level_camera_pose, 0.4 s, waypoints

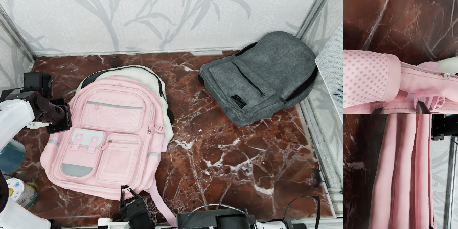R -147 725 144, -47 13 88, -7 -99 11, 42. L -368 712 376, 1 95 31, -21 -31 93, 31. Camera 789, -2 87 48, 100 2 0
R463681286453513588493401511042 L408678344501595531479469593031

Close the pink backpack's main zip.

R463681286453513587493401511001 L408675347499586550481450585031
